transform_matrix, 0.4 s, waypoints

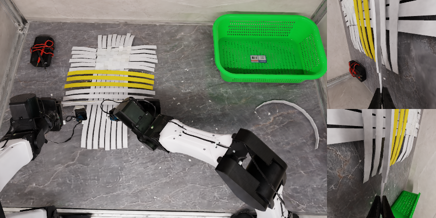R 366 36 72, 76 1 -65, 65 -1 76, 1. L 368 332 71, 75 -4 -66, -67 0 -75, 1. Camera 4 -2 859, 40 -1 -92, 0 -100 1
right matrix: 0.001 0.652 0.758 0.366 1.000 -0.011 0.008 0.036 0.014 0.758 -0.652 0.072; gripper: 0.001
left matrix: -0.028 -0.665 0.746 0.368 -0.999 -0.003 -0.040 0.332 0.028 -0.746 -0.665 0.071; gripper: 0.001

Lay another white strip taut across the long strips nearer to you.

right matrix: 0.130 0.632 0.764 0.357 0.981 -0.193 -0.008 0.032 0.142 0.751 -0.645 0.041; gripper: 0.000
left matrix: 0.073 -0.627 0.776 0.363 -0.984 -0.173 -0.048 0.332 0.165 -0.759 -0.629 0.046; gripper: 0.000
